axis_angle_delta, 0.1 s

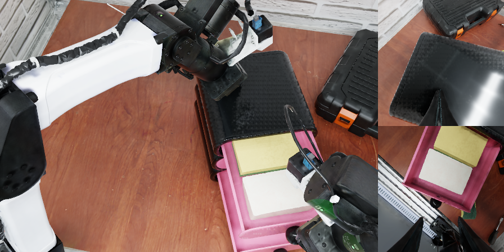R 104 -136 217, 29 21 -93, 70 -71 6, 56. L 368 15 201, 37 -50 -79, -80 -60 0, 0. Camera -101 24 766, 53 9 -84, 18 -98 1

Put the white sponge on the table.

right position: 1.4 1.6 0.2; rotation: -0.11 -0.02 0.99 17.1; gripper: 6.2
left position: -0.3 0.3 -1.1; rotation: 0.61 0.77 0.16 2.5
